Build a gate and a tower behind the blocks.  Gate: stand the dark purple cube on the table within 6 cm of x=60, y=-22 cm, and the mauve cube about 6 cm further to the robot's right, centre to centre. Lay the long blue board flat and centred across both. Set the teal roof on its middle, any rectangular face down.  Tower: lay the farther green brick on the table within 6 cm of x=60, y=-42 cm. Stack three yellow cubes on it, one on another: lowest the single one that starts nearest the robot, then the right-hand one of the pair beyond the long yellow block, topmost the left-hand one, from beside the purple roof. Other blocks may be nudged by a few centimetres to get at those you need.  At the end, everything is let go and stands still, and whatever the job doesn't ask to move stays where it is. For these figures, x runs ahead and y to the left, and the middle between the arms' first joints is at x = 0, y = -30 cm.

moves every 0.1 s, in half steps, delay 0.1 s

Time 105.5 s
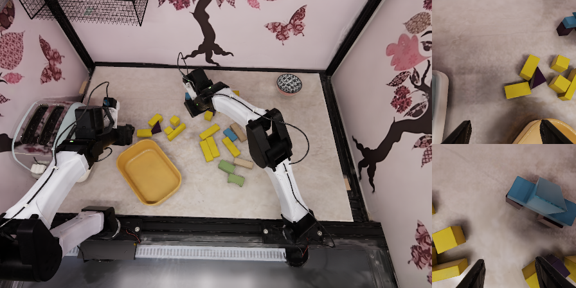C563 R482697391466585541579502561049 L424679356508571570599501488065

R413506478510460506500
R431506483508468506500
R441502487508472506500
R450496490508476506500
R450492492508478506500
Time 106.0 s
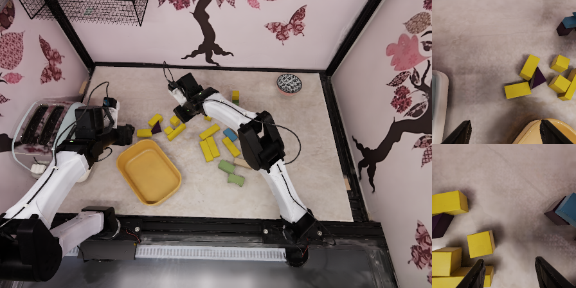C563 R472699388459583537568501573049 L424679356508571570599501488065

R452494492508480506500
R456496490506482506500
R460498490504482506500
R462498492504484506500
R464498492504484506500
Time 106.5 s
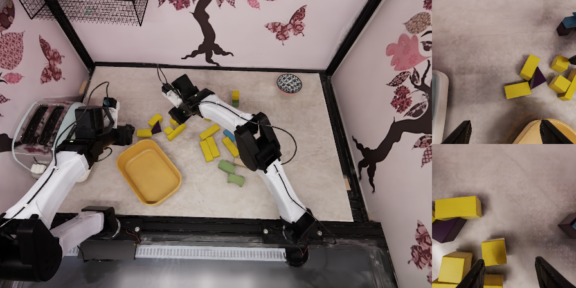C563 R467699386455582535563500578049 L424679356508571570599501488065

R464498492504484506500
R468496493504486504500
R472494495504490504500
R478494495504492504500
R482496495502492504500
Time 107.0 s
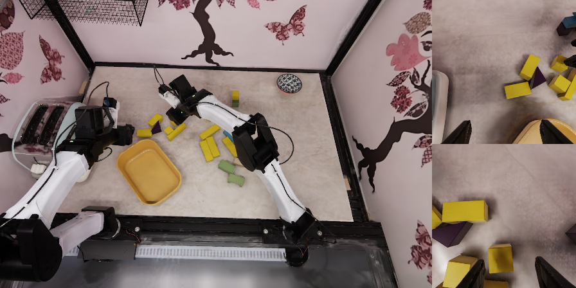C563 R464700386454581535560500580049 L424679356508571570599501488065

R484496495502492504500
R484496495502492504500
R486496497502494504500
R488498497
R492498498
